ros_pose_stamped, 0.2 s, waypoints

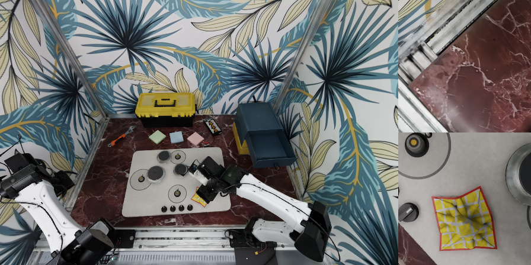R 166 -102 147, 21 29 -93, 80 -60 -1, 72. L 135 447 228, 26 27 -93, 73 -69 0, 52. Camera -113 -64 888, 62 -1 -78, -1 -100 1
right_pose: {position: {x: 0.1659, y: -0.1022, z: 0.1470}, orientation: {x: -0.881, y: -0.436, z: -0.160, w: 0.084}}
right_gripper: {position: 0.0718}
left_pose: {position: {x: 0.1351, y: 0.4474, z: 0.2278}, orientation: {x: -0.901, y: -0.388, z: -0.175, w: 0.076}}
left_gripper: {position: 0.0515}

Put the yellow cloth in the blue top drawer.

right_pose: {position: {x: 0.1599, y: -0.1095, z: 0.1459}, orientation: {x: -0.886, y: -0.431, z: -0.154, w: 0.076}}
right_gripper: {position: 0.0719}
left_pose: {position: {x: 0.1353, y: 0.4476, z: 0.2276}, orientation: {x: -0.901, y: -0.389, z: -0.176, w: 0.077}}
left_gripper: {position: 0.0522}
